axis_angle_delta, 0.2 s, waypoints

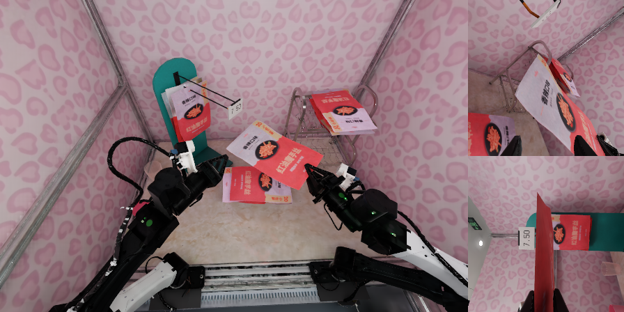R 206 -140 399, 88 47 9, 8 3 -100, 13. L 231 123 423, 77 -63 -1, -40 -50 77, 43. Camera -145 95 870, 66 -2 -75, -3 -100 0

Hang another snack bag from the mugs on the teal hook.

right position: 0.0 0.2 0.1; rotation: 0.33 -0.06 0.94 0.9; gripper: 0.6
left gripper: 4.4
